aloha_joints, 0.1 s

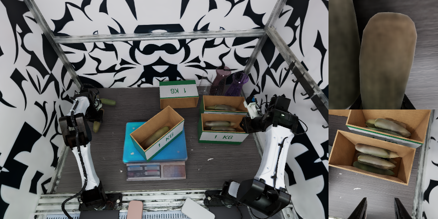R joints -28 73 84 -77 -18 -34, 267 -385 271, 48 8 -87, 17 -99 0, 36. L joints 13 139 115 -64 0 19, 460 410 18, 2 0 -100, -9 -100 0, 40. Camera -117 -9 959, 57 -1 -82, -3 -100 -1
[0.232, 2.419, 2.013, -1.121, -0.003, 0.325, 0.44, -0.491, 1.278, 1.461, -1.342, -0.315, -0.589, 0.39]

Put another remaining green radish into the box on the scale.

[0.231, 2.384, 2.000, -1.144, -0.002, 0.326, 0.00, -0.491, 1.278, 1.461, -1.342, -0.315, -0.589, 0.40]
